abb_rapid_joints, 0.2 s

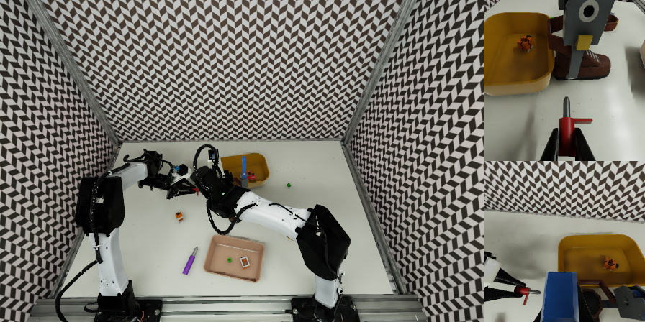R joints 52 105 81 -11 40 24, 388 34 215, 88 11 -46, 13 -99 1, 12. L joints -2 123 86 -47 60 80, 404 142 85, 1 -87 -49, -100 -4 5, 14. Camera -114 -56 892, 63 0 -77, -1 -100 -1
T_ROB_R: MoveAbsJ [52.4,105.1,81.5,-11.4,40.3,24.2], vmax, fine, tool0;
T_ROB_R: g_MoveTo 11.8;
T_ROB_L: MoveAbsJ [-2.0,122.8,85.5,-46.6,60.3,80.4], vmax, fine, tool0;
T_ROB_L: g_MoveTo 14.4;

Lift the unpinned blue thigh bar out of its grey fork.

T_ROB_R: g_MoveTo 0.0;
T_ROB_L: MoveAbsJ [-2.9,128.6,83.2,-38.5,56.9,83.7], vmax, fine, tool0;
T_ROB_L: g_MoveTo 0.0;
